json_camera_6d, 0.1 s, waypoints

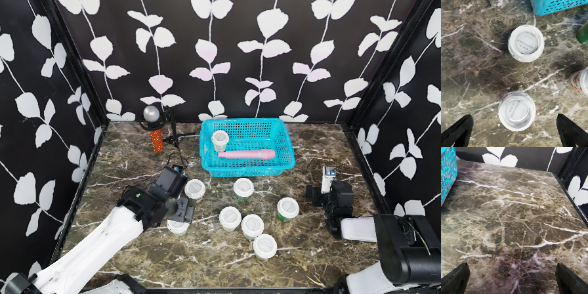R 375 142 954, 12 -37 92, 99 -1 -13, 94. L -137 179 788, 8 20 98, 98 18 -11, 93. Camera 879, 2 -64 -77
{"right": {"position": [0.375, 0.142, 0.954], "rotation": [-0.060, -0.929, -0.365, 0.991, -0.012, -0.131], "gripper": 0.094}, "left": {"position": [-0.137, 0.179, 0.788], "rotation": [0.194, -0.964, 0.179, 0.978, 0.176, -0.112], "gripper": 0.093}}

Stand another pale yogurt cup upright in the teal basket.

{"right": {"position": [0.375, 0.142, 0.954], "rotation": [-0.060, -0.929, -0.366, 0.991, -0.012, -0.131], "gripper": 0.094}, "left": {"position": [-0.140, 0.218, 0.804], "rotation": [0.244, -0.939, 0.243, 0.965, 0.211, -0.153], "gripper": 0.094}}
